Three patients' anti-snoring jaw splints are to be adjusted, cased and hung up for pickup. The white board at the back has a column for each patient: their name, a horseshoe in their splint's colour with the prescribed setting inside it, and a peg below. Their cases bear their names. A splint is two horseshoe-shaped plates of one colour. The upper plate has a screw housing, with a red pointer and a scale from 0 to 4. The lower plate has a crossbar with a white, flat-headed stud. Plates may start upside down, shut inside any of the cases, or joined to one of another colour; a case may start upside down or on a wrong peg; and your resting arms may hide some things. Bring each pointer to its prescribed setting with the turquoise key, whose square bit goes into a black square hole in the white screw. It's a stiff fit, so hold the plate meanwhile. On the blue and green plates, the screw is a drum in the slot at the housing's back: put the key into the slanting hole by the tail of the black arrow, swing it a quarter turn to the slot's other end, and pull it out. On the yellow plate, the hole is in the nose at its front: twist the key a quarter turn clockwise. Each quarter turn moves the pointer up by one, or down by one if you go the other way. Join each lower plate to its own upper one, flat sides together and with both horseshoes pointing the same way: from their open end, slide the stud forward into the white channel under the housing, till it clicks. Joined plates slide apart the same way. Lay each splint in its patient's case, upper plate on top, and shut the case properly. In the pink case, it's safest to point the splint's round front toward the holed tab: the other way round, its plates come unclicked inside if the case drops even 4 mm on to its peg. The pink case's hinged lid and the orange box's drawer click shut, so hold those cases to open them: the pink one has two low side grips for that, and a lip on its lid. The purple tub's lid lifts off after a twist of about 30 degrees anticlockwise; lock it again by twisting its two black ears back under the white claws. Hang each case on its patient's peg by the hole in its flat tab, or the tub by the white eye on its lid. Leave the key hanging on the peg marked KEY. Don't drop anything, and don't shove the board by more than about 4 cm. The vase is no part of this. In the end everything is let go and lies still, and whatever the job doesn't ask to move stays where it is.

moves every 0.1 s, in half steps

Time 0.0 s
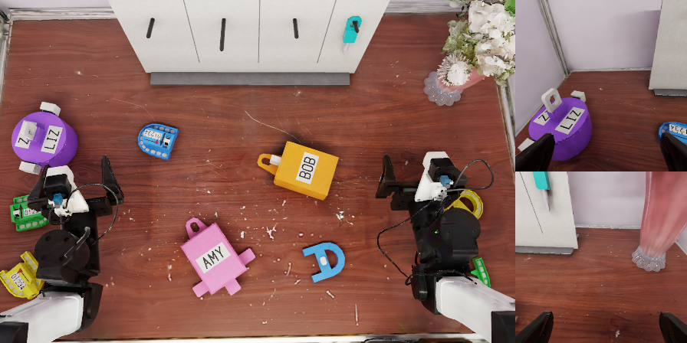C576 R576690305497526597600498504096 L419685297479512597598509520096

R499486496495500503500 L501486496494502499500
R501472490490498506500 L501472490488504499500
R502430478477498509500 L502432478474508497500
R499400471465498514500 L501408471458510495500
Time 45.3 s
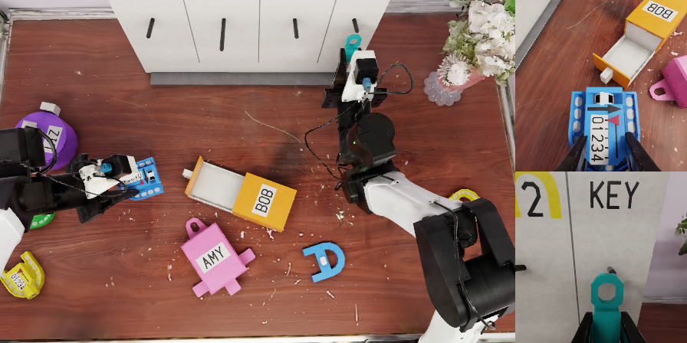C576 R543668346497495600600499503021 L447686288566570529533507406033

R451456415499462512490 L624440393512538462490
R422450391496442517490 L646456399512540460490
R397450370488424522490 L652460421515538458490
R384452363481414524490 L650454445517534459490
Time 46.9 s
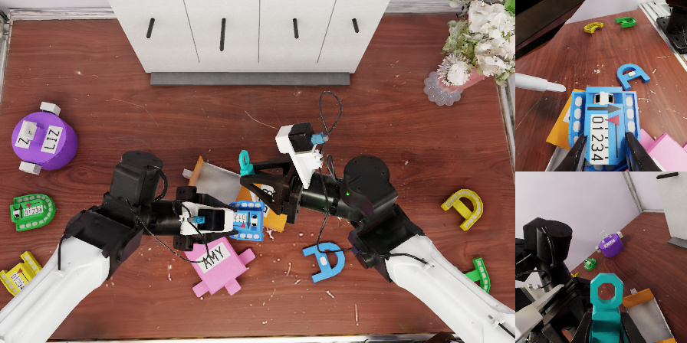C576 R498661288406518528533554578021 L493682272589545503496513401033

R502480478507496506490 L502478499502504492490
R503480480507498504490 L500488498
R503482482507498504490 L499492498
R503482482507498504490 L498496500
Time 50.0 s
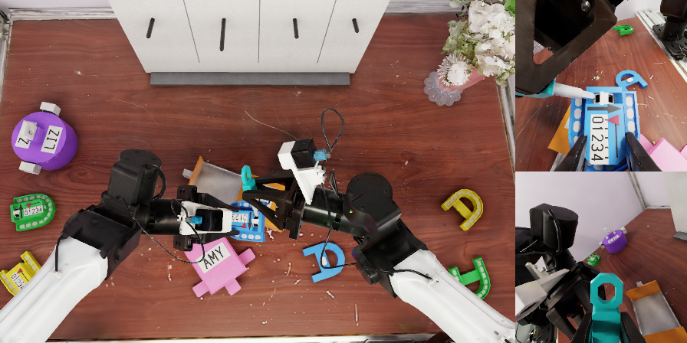C576 R499663283405517527532554578022 L494679272590543501495514401033

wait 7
R500502498500498500490
R500504498
R501506496499496498490
R501510494
R502512492
R503516488
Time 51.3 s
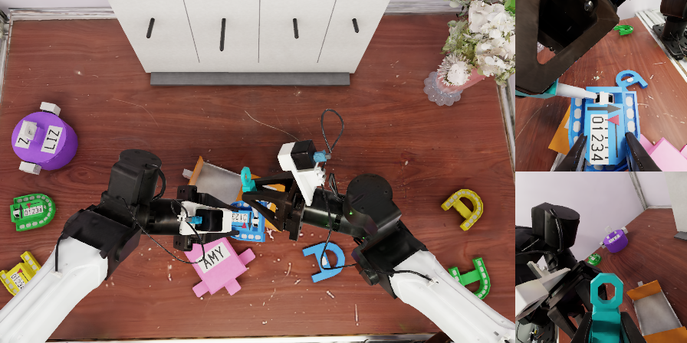C576 R499663282405517527532554578022 L494679272590543501495514401033

R503518486
R503516486
R503518486
R503518488
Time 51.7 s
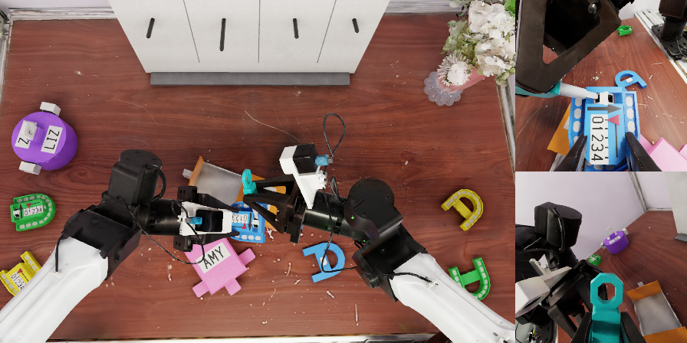C576 R499663281405515527531552579022 L494679272590543501495514401033

R502520490495496497490
R502520490495496497490
R502520490495496497490
R502520490493496494490
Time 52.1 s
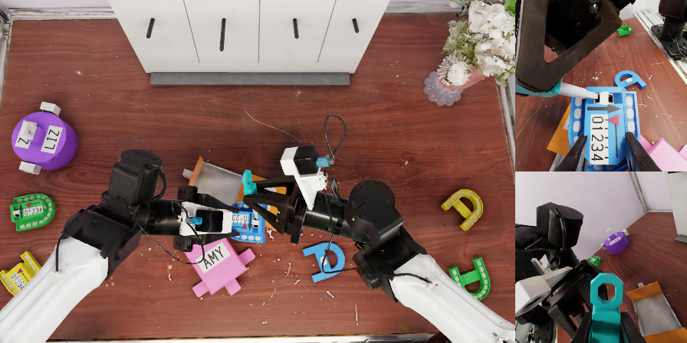C576 R499663281405515528531552580022 L494679272590543501494513401033

R502520492493496494490
R502518492493496494490
R500518492493496496490
R500516492495496497490
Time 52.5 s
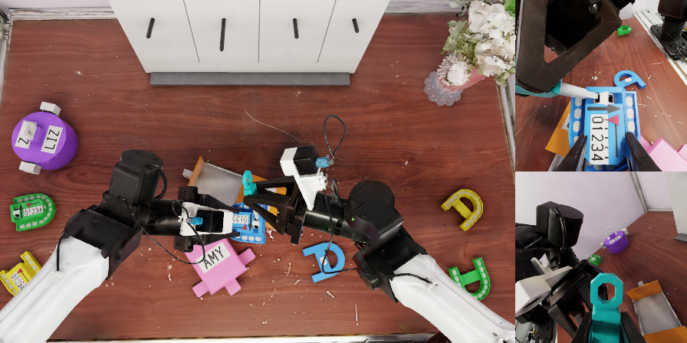C576 R499663281405515527531552579022 L494680271590543500494513401033

R501516494495496497490 L499496504
R501516494495498497490 L499496504
R500514494495498497490 L499496504
R500514494495498497490 L499496506
R501514496495498497490 L499496506
R500512498495498497490 L499496506
R500508502495498497490 L499496506
R496498509495498497490 L499496506
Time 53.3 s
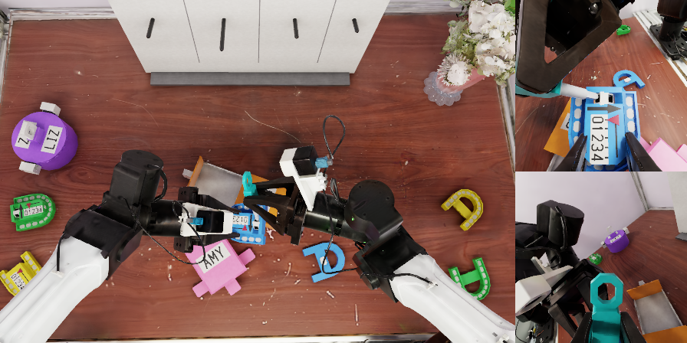C576 R499663281405515527531552580022 L494680271590543500494512401033

R492488516495498497490 L499496506
R488480522 L499496506
R487470528 L499496506
R487470528 L499498504
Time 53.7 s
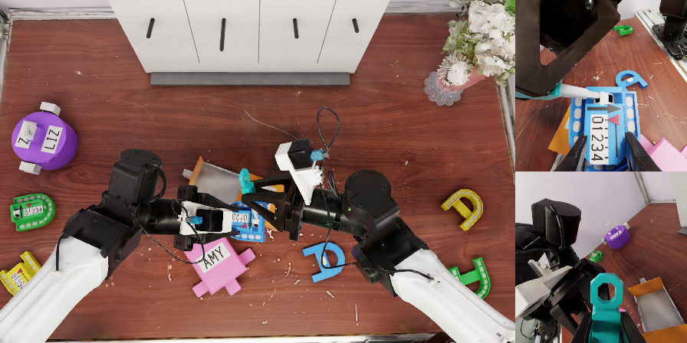C576 R498663282405520524531555578022 L494679272590543502495514401033

R489470526
R493478521507502504490 L504498493
R495478519511506507490 L505498487
R497480520513506507490 L505496487497506497490
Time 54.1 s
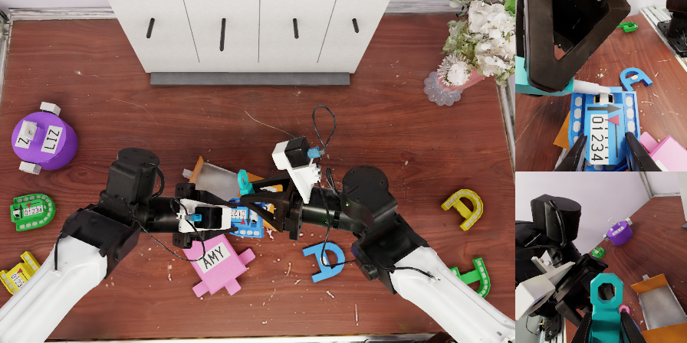C576 R498663281405521521530557577022 L493680274590544504497515401033

R498486516513508507490 L505496487497506497490
R498486516513508507490 L505496489
R500488516511508505490 L505496489
R501490519509510504490 L504496493
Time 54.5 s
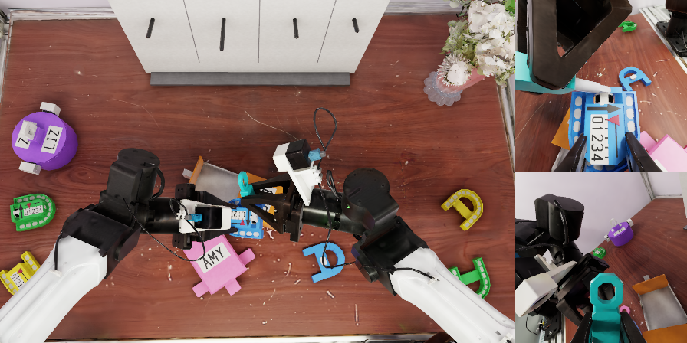C576 R498664280404520521528556578022 L493680273590544503497514401033

R501490519509510504490 L504494493
R501488521509510504490 L504494493
R501488521507510504490 L503494495
R500488523507510504490 L503494497
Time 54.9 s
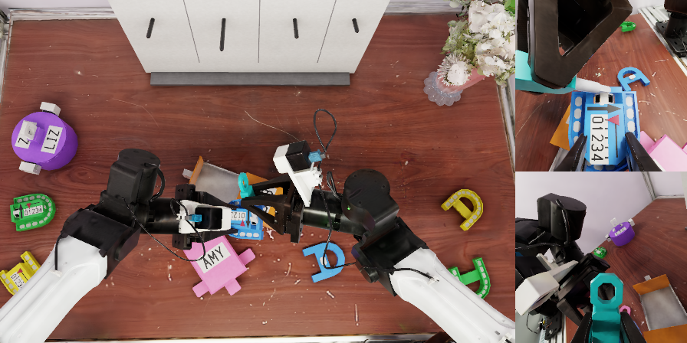C576 R498664280404519520528556578022 L493680273590544503497513401034

R500488523507510504490 L503494497
R501488521507510504490 L503494497
R499492518508510502490 L502496499
R500496516506508501490
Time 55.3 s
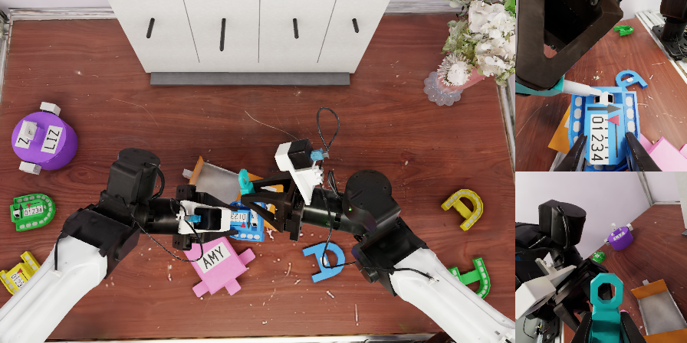C576 R498662282404518523529555578022 L494679272591542501495513401034

R499500510
R499498504 L497506503
L497508503501496504490
L497508503501496504490
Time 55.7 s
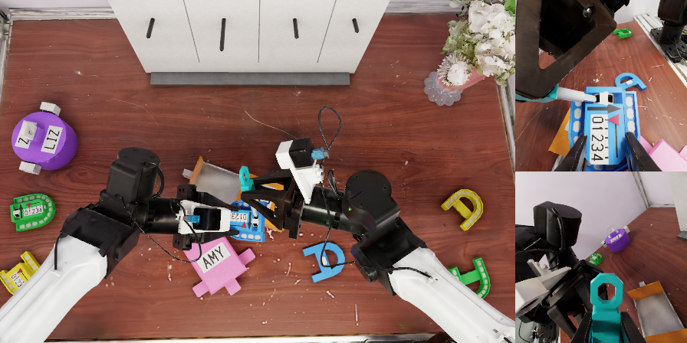C576 R498662282405517525530554578022 L494678272591541500494513401034

L497508503501496504490
L497508503
L498508501
L498508501
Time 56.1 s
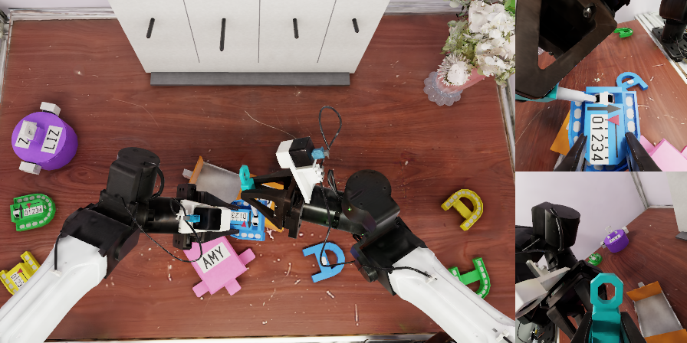C576 R498662283405517526531554578022 L494678272591541501495514401034

L498508500
L498506500
L499506498
L497504497
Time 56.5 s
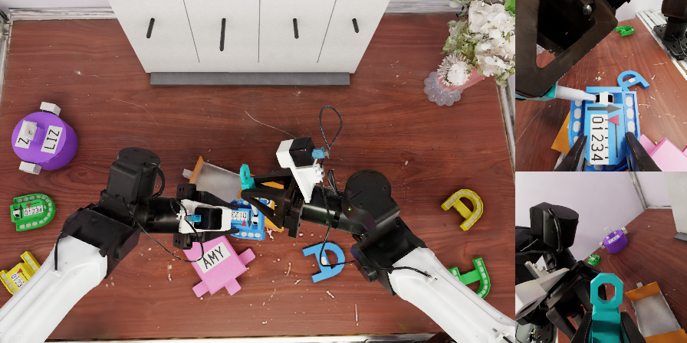C576 R498663283405517527532553578022 L494679273591542502495514401034

L499504498
L499504498
L499504498
L499504498
hold
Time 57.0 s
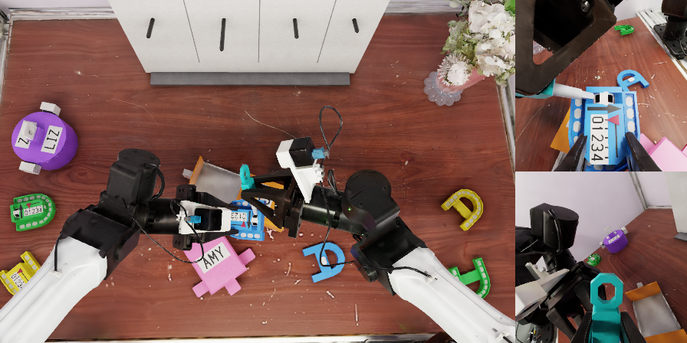C576 R498663283405517526531553578022 L494679272590543502496514401034

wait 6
R500500500
hold
R500502498
R500504498
R503508497
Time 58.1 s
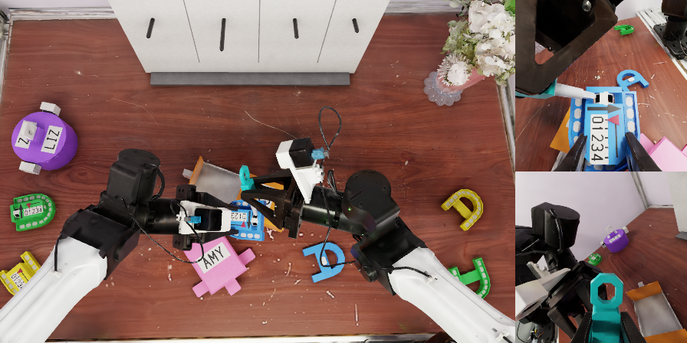C576 R498663283405517526531554579022 L494679272590543502496514401034

R504510493
R504512491
R505514489
R505514489
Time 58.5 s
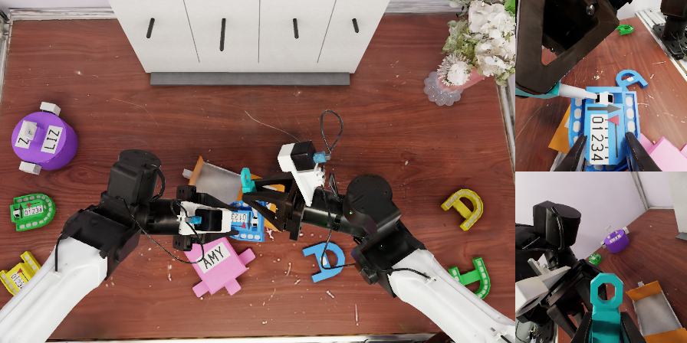C576 R498663282405516526530553579022 L494680272590543501495513401034

R503516488
R502514492 L501496502
R502514492 L501496502
R502514492495500497490 L501496502
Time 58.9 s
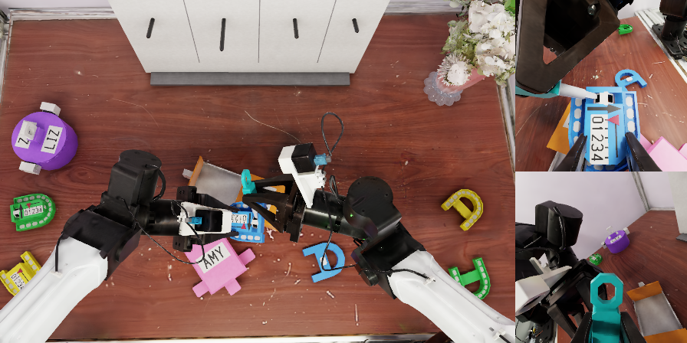C576 R499663282405515526530552580022 L494680272590543501495513401034

R504514493495500497490 L501496504
R501514494495500497490 L501496504
R501514496495500497490 L501496504
R501514496495500497490 L501496504
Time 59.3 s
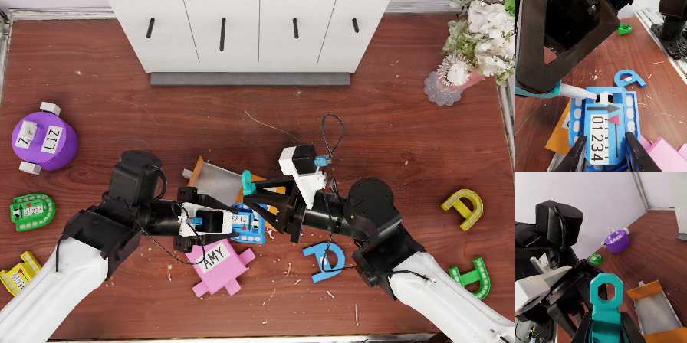C576 R499664281405515526530552580022 L494680271590543501495513401034

R501514496 L501496504
R501512496 L501496504
R501512496 L501496504
R500512498495498497490 L501496504
R500512498 L501496504
R501512496 L501496504
R500512498 L501496504
R500508500 L501496504
R498504501 L501496504
R496494509 L501496504
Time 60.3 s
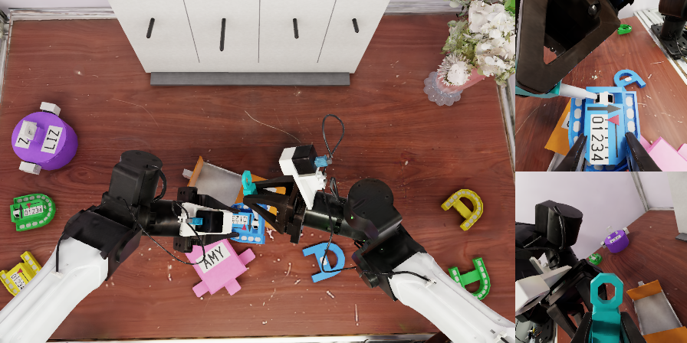C576 R499664281405516526531552580022 L494680271590543501495513401034

R492484516 L501496504
R488476522 L501496504
R486464530
R486454531509500506490 L500502494
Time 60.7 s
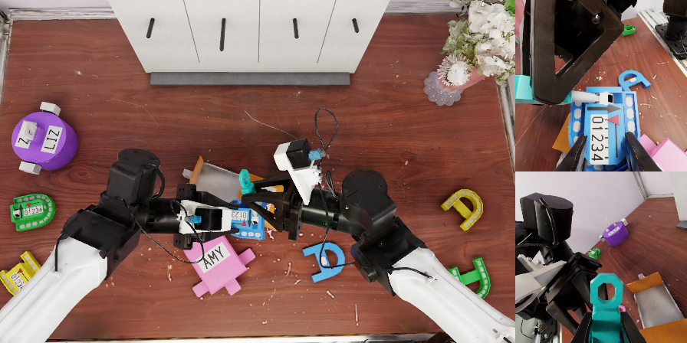C576 R498665282405522524532557576022 L494679273591542503496516401034

R488450530513500507490 L500504492
R492454523514502510490 L501504490
R496458517516502510490 L500504492
R497462514518502511490 L500504492
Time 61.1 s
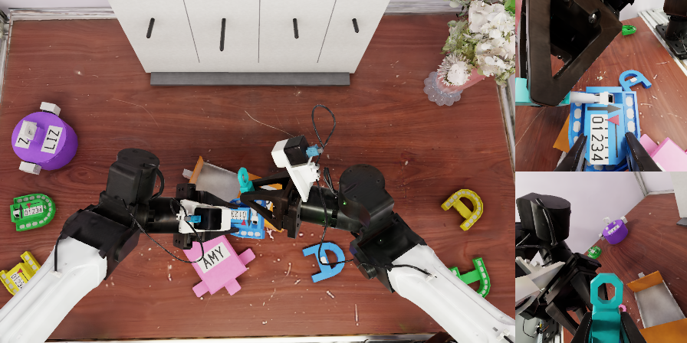C576 R498665282406523523532558575022 L494679273591542503496515401034

R497468512518502511490 L500502494
R498468510518502511490 L500504494
R499468512518502511490 L499502496
R499468512516504510490
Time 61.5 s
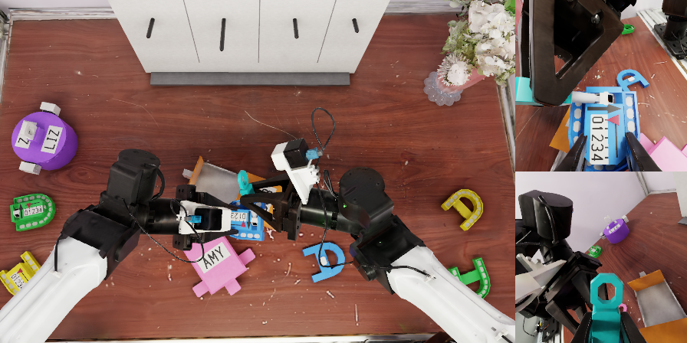C576 R498666281405523522532558575022 L493680272590543502496513401034

R500466515516504510490
R500466515516504510490
R500466516516504508490
R500466516516504508490
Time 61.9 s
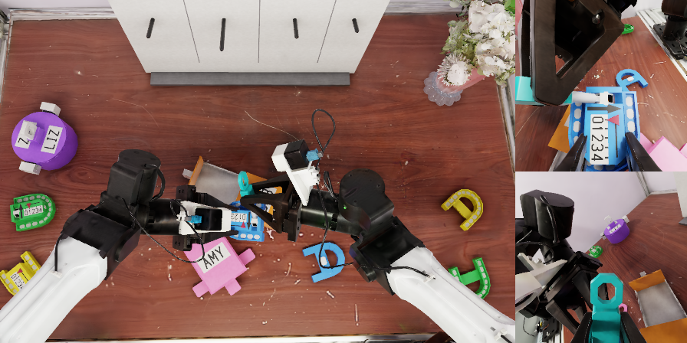C576 R498666281405522522531558576022 L493680272590543502496513401034

R500466516516504508490
R498466516516504508490
R497466514515502508490
R497470512515502508490
R498474510511502507490
